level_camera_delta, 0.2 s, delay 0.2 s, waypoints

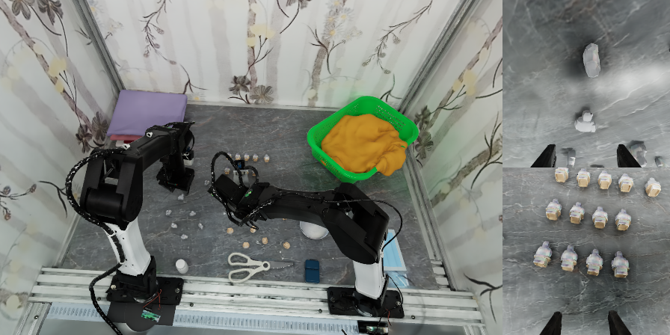R -16 808 445, -4 77 64, 100 -3 9, 37. L -221 830 469, -3 99 -11, 97 0 -25, 43. Camera 877, 1 83 56, 100 -2 0

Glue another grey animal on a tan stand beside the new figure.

R480500430473498499501 L500500500500499500501
